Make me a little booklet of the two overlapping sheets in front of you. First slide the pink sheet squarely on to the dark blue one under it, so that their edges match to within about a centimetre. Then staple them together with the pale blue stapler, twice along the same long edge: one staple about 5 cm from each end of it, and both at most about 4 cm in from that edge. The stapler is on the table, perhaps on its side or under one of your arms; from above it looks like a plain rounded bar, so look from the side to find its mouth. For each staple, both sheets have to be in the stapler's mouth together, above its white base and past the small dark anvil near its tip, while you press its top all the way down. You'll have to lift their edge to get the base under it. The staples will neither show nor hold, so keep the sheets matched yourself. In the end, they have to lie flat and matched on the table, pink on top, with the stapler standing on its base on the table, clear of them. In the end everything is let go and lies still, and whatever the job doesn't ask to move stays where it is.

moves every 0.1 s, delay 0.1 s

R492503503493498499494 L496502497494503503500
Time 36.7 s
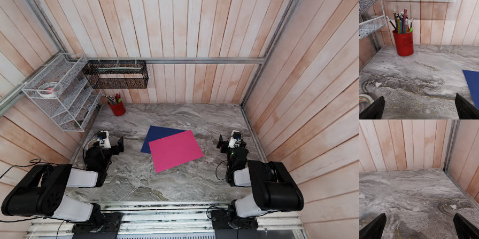C550 R572668357514517598599501485094 L408669357497521598600500504094

R484505505485496498494 L491504493488507505500
R477504509480494498491 L487504491483510507495
R475504510477494497494 L488505491480512508495
R476516507472494496490 L493513490476515509495
R477525503468494495493 L495520487473516509500
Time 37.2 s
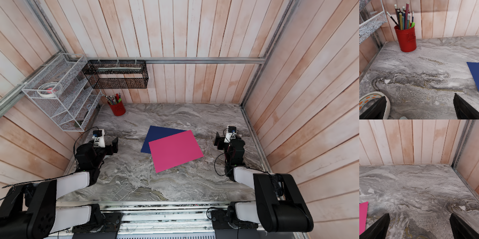C550 R565666361507531595600499493082 L402668355500533594600506498090

R478524501468495495490 L495522484473516508500
R478520500470495495494 L495520483474516508500
R478519499470494495491 L494516482475516508495
R478522498469494495493 L494513482475516508495
R478521497469494495490 L493512482476515508494
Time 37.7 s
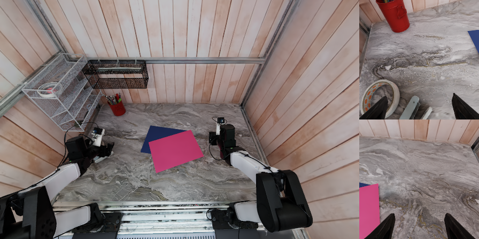C550 R555670365501560580600494503068 L398672352507559580597514480085

R477518497470494495493 L493515480475515507500
R477517496471494495491 L492516478474515507500
R477516495471493496494 L491514478474515507500
R477515494471493496490 L491512479475515507495
R477514493470493496493 L489512478475514507495
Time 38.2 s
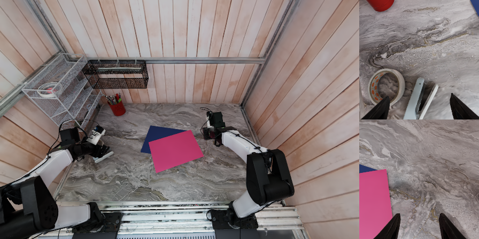C550 R546674369499583556599492513053 L393675348511580559591516461080

R475513492470493496490 L488512477475514508495
R475513490470492496494 L487510476475513508500
R476513488469492497491 L487509476475513508500
R478512486469493497493 L486508476476512508500
R485509484475494497500 L490507479481509506500
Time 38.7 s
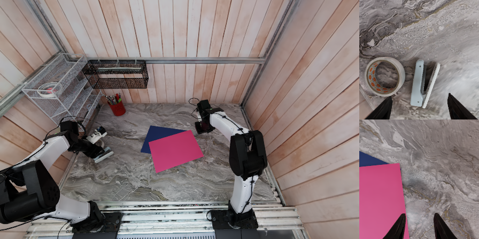C550 R536678374499596529597494524039 L388678344509593534581513443074

R487508481477494497493 L491506479483508505495
R489506479479494497494 L492504481484507504495
R488505485481495498500 L491502485485507504500
R489505485482495498500 L492502487487506503500
R493504484485496498500 L495502488490504502500
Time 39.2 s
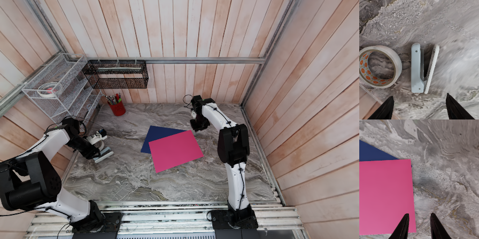C550 R530680375500600510596498529031 L384679340504598518575508434070

R496503483489497498500 L495502488489504502500
R499502483491498499500 L494502488488505502500
R498501487494498499500 L493502489487506503500
R498501489495498500500 L493502487486506503500
R498501491496498500500 L496501488489505502500
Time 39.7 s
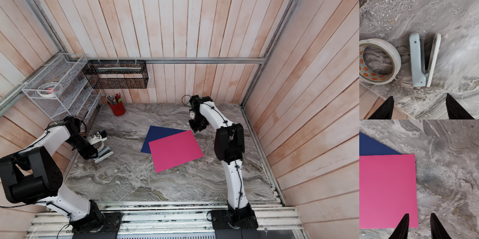C550 R529680373501600502595499531031 L381680338500600508571505430070

R498501492496498500500 L499500490492503500500
R498501495497499500500 L501500491494502499500
R499501498 L502499493495501499500
R499501500 L502499494496501499500
L502499495496501499500
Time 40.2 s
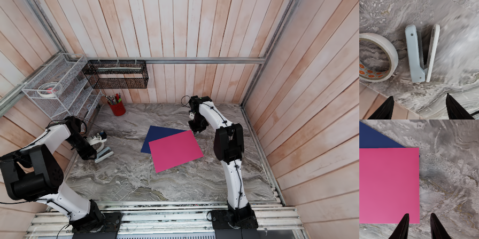C550 R529680371501600498595500532031 L380681337499600502569503428070

L501500495497501499500
L501500497
L501500497
hold
hold
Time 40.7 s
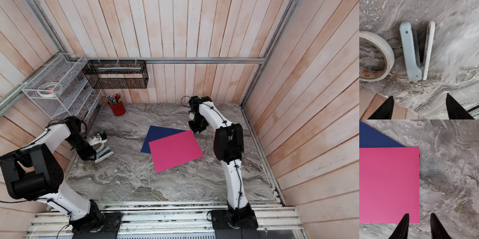C550 R529681371501600498595500532031 L381680335499600499569500427070

hold
hold
L498512502500504500490
L497522503500507500490
L497524503500508500494
L498527500500507500500
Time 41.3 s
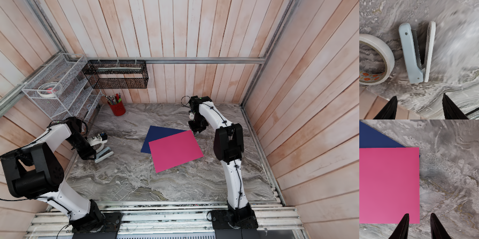C550 R529681371501600498595500532031 L380683336500600499566500425061

L498524500501505500500
L498522500501504500500
L498518500501503500500
L498516499
L499515498
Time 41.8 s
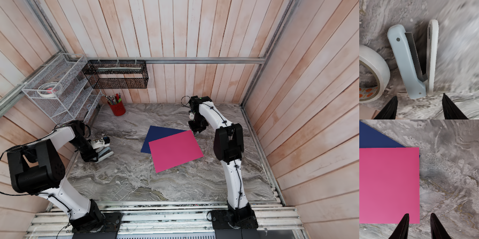C550 R529681371501600498595500532031 L380689337500600499561499421060

L499515497
L499516497
L499516496
L499513496
L500510496
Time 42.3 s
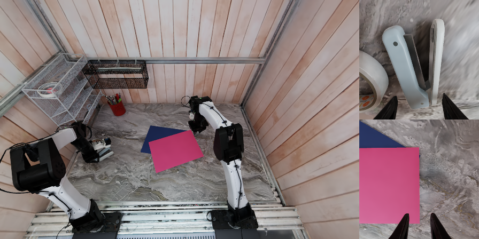C550 R529681371501600498595500532031 L380693337499600500560500420060

L499507496
L500507495
L500507494
L500507494
L500505495
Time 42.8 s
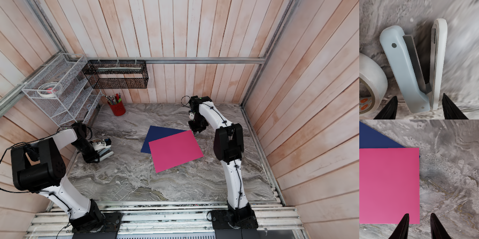C550 R529681371501600498595500532031 L380695337499600500560500420060

L500503498
hold
hold
hold
hold
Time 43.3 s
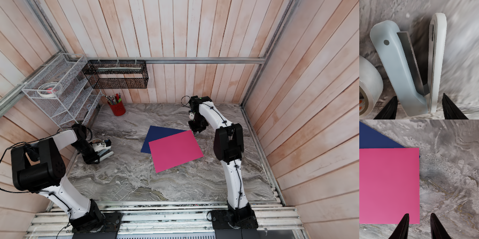C550 R529681371500600498595500532031 L380696336499600500560500420060

L501500500500500500460
L500500500500500500460
L500500500500500500460
L500500500500500500463
L500500500500500500463
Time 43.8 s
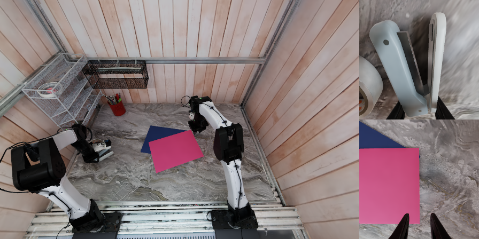C550 R529681371500600498595500532031 L380696336499600500560500420039

L500500500500500500463
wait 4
L501488500
L502476499
L504474499503497505490
L504473501507494510490
L504476503511490516490
L505482503513488519490
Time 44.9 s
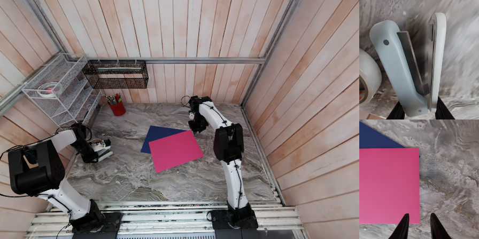C550 R529681371500600498595500532031 L381692334496600500562503422039

L503487505514486522490
L500488507516484523490
L498486510518483524490
L497485512520483525490
L496484513521483525490
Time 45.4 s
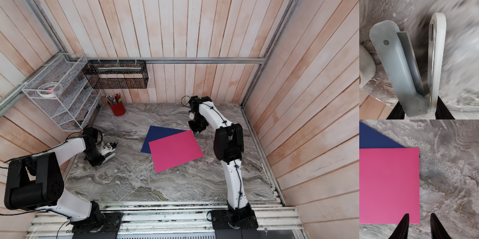C550 R529681371500600498595500532031 L386692331474596507568524431039

L496483512521482525490
L496484510521482525490
L496484509521482525490
L497484507521482525490
L497485506521481525490
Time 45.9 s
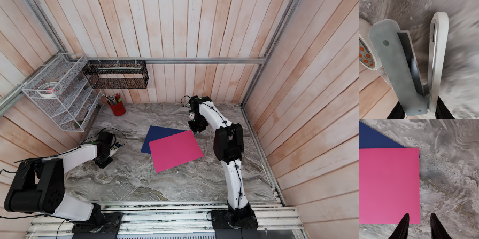C550 R529681371500600498595500532031 L389691331448584516566552447039

L497485506521481525490
L497485504521482526490
L498484503521482526490
L498484503521483526490
L498483503521483525490
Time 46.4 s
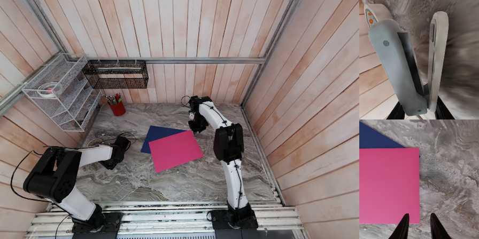C550 R529681371500600498595500532031 L391691331425564518557576468038

L499483502521484525490
L499485501517489520490
L499486501513494515490
L498489501510498510490
L499491504508500508490
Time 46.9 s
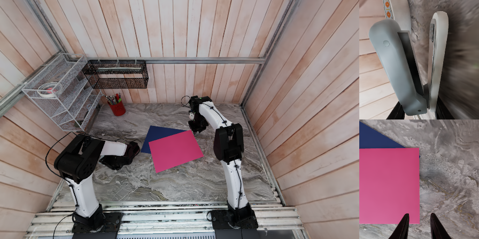C550 R529681371500600498595500532031 L392693330412546512545589488038

L500492507506501507490
L500494507505502507490
L501496508504502506490
L501498508504503505490
L502498507503502504490
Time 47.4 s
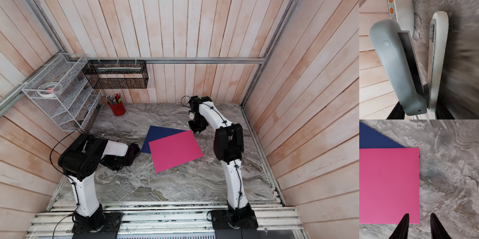C550 R529681371500600498595500532031 L391693330410542512541591491038

L502498506503502503490
L503498506503502502490
L503498506503502501490
L503498506503502501490
L503498506503502501490
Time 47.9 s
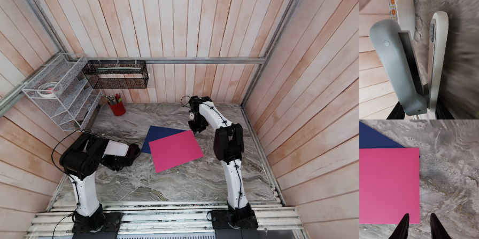C550 R529681371500600498595500532031 L391693330409540513540591491038

L503498505
L502498504
L501498502
L500498501
L500498501
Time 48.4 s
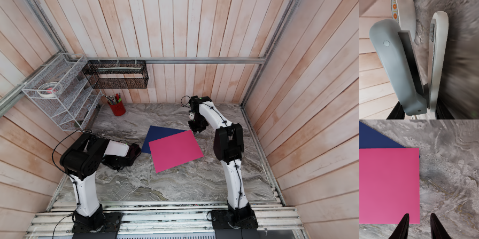C550 R529681371500600498595500532031 L391693331410540515539592493038

L500498500
L500498500
L500498500
L499498500
L499498500
L499498500
L499498500
L499498500
L498497500
L498496500
L498494500499500501514
L498493501500500501513
L503493501500500501514
L509496499
L514496498
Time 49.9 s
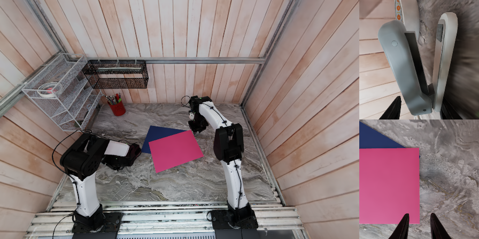C550 R529681371500600498595500532031 L391692332409538515537593492051

L516498496
L515494493499498498505
L512491491498497498505
L508479492497497498515
L505470495497497498513
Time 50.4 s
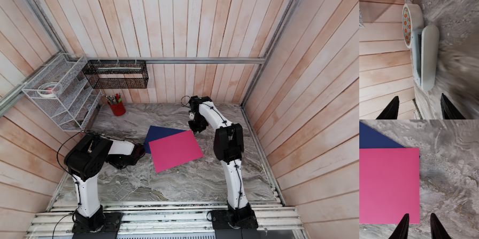C550 R529681371500600498595500532031 L397688333409537518536593494059

L502473497499498490508
L501480499500500483500
L500490500500502477500
L499500500498503474500
L500508503498505472500
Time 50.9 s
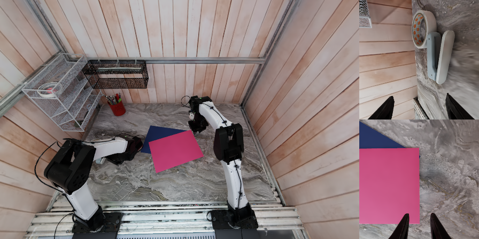C550 R529681371500600498595500532031 L398678333414547519548588496069

L503510506498506471500
L505510509500507470500
L507510511501508469500
L508510512502509469500
L509509513502510469500
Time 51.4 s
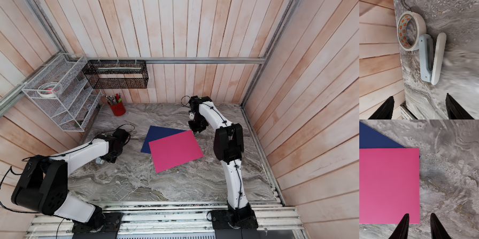C550 R529681371500600498595500532031 L395678334433571521572569495069

L510508514503510469500
L511506515504510468500
L512505516505511468500
L513502518506511468500
L514499520508511468500
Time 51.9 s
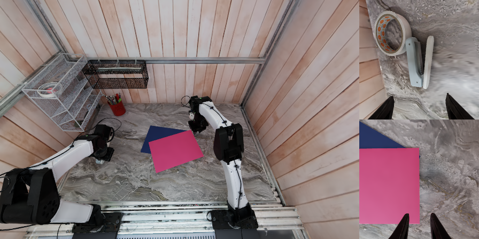C550 R529681371500600498595500532031 L393681335461589521591542492069

L514495523510511468500
L514491526511511469500
L514490527512511469500
L515492523510510477500
L515495517508509484500
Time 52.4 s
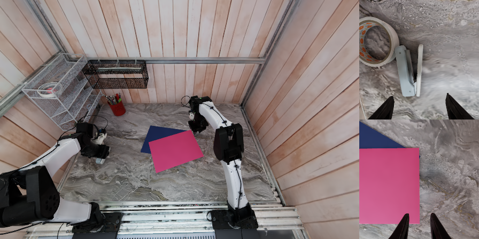C550 R529681371500600498595500532031 L393681338492596526599511490069

L515494514507508490500
L511493513507506493500
L508493512507505494500
L506494512506504495500
L504494511506503496500
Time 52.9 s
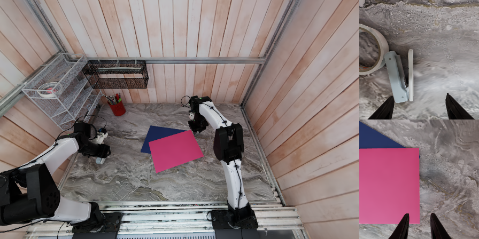C550 R529681371500600498595500532031 L396681339502596528599502486069

L502495510505502498500
L501496507504501499500
L500498504
L499499502
hold
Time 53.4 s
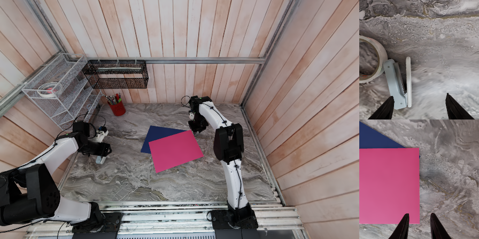C550 R529681371500600498595500532031 L397680342506594532599500483069

hold
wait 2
L491505492492500502500
L483510485484500503500
L476515478477501504493
L475520471473501504493
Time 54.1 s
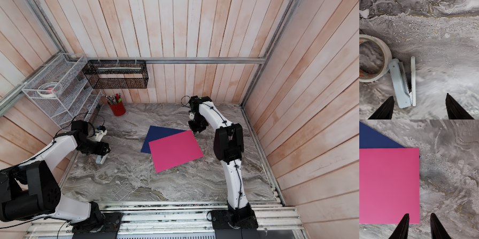C550 R529681371500600498595500532031 L393680342504596528599500484068

L484516472478502503500
L488516473480502503500
L491515475482502503500
L492513480485502502500
L495516483489501501500
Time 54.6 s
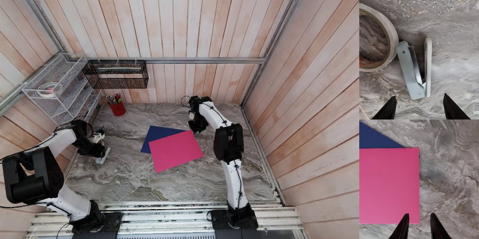C550 R529681371500600498595500532031 L386686337501600507598501483063

L497515486492501501500
L499515489494501501500
L500514489495500501500
L501515488495500500500
L502516487495500500500
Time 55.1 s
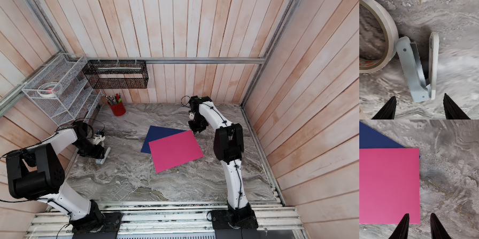C550 R529681371500600498595500532031 L385689337500600504598501482063

L502518487494500500500
L502519487494500500500
L502518488494500500500
L502514488494500500500
L502511488495500500500
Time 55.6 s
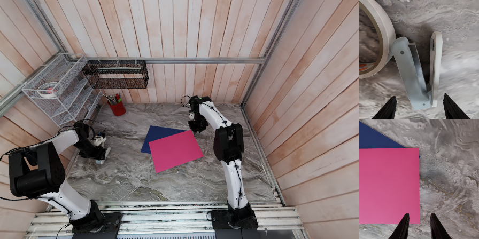C550 R529681371500600498595500532031 L385692336500600504598501482063

L502510487495500500500
L502510487494500499500
L503509486494500499500
L503508487494500499500
L503507487495500500500
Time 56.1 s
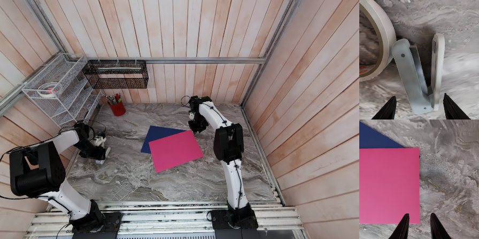C550 R529681371500600498595500532031 L385693336500600504598501482063

L502505490496500500500
L501503494
L501501498
hold
hold
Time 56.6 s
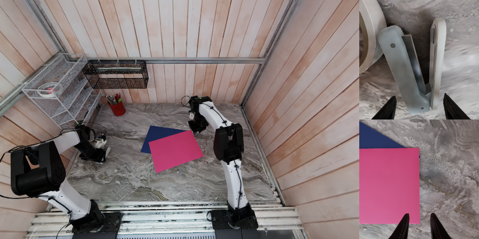C550 R529681371500600498595500532031 L385694334500600500598500482063

hold
L501499500500500500460
L500499500500500500460
L500499500500500500460
L500499501500500500463
L500500501500500500464
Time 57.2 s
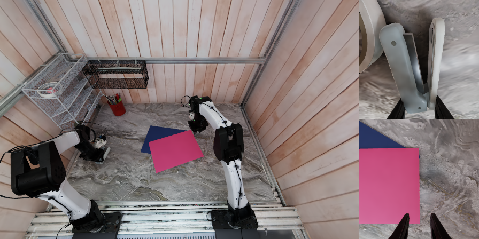C550 R529681371500600498595500532031 L385695333500600499598500482038

L500500501500500500464
L500500501
L500499501
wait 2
L503490500
L505480500
L507478500502500507490
L509479502505500514490
L510482502507499521490
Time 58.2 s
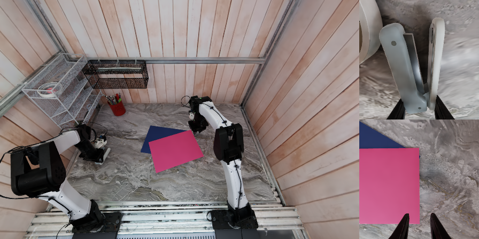C550 R529681371500600498595500532031 L387692332497600496598502481038

L509488499508498525490
L505492500508496528490
L502492502510495529490
L501490505512495530490
L500489505513494530490
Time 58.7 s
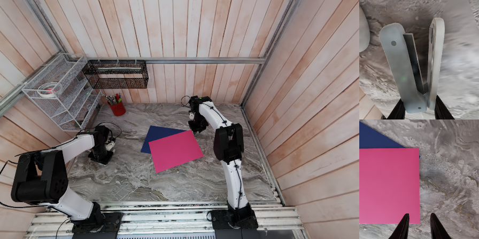C550 R529681371500600498595500532031 L395691330470595499593529476038

L500488505514494531490
L500488504514494531490
L500490502513495531490
L500492500512495531490
L500491497511495531490
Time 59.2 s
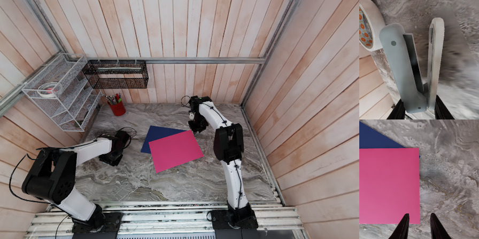C550 R529681371500600498595500532031 L400690330440580509577560479038

L500489496511495532490
L501487498512496532490
L502484502514497532490
L502486501513498527490
L500487500511498523490
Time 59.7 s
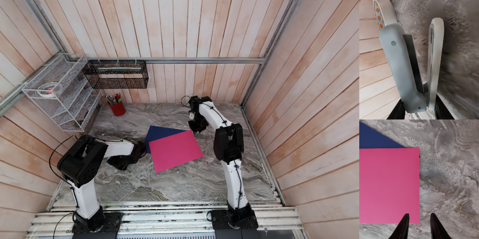C550 R529681371500600498595500532031 L404692329416554512552584485038

L498491500509499516490
L496494501507500511490
L496495501505501507490
L497497502504501505490
L497499502502502504490
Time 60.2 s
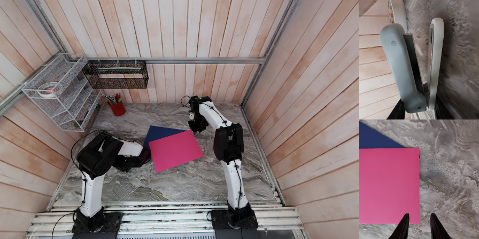C550 R529681371500600498595500532031 L404693328410541513540591492038

L498499502502502504490
L498501501501502503490
L498504501501502503490
L499504501
L499503500
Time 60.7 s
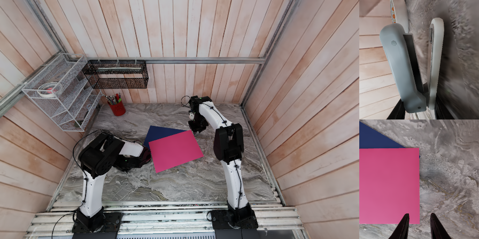C550 R529681371500600498595500532031 L404693329409539514538592494038

L499503499
L500503499
L500503499
L500503499
L500502499
L500502498
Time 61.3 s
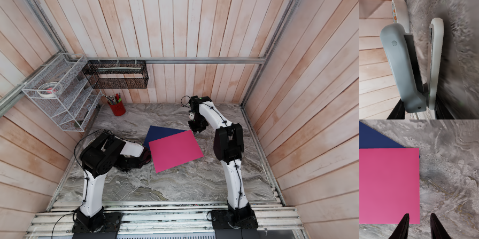C550 R529681371500600498595500532031 L404693329408537515536593493038

L500502498
L500502498
L500502498
L500502498
L500502498
L500502498500499499514
L500502498
